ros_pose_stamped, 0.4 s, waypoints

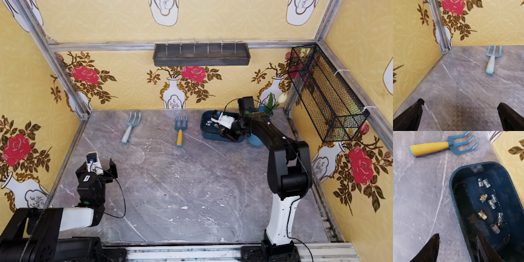R 482 -180 131, 45 43 -78, 86 -46 24, 47. L 329 351 125, 93 30 -21, 27 -95 -16, 92. Camera -133 -52 875, 64 0 -77, -2 -100 -1
right_pose: {position: {x: 0.4815, y: -0.1801, z: 0.1314}, orientation: {x: -0.788, y: -0.518, z: -0.326, w: 0.060}}
right_gripper: {position: 0.0468}
left_pose: {position: {x: 0.3293, y: 0.3510, z: 0.1245}, orientation: {x: -0.775, y: -0.058, z: -0.612, w: 0.147}}
left_gripper: {position: 0.0916}

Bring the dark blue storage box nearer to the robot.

right_pose: {position: {x: 0.5001, y: -0.1620, z: 0.1192}, orientation: {x: -0.728, y: -0.639, z: -0.232, w: 0.088}}
right_gripper: {position: 0.0457}
